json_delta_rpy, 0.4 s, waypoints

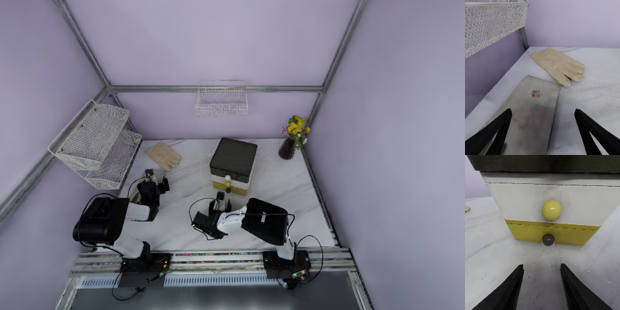R 259 -24 55, 90 -17 -39, -18 -98 1, 54. L 372 344 75, 88 31 -37, 28 -95 -11, 95. Camera -122 -59 891, 63 -2 -77, -2 -100 1

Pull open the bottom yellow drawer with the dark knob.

{"right": {"position": {"x": 54.8, "y": -16.9, "z": -19.5}, "rotation": {"roll": 0.0, "pitch": -1.6, "yaw": 0.7}}}
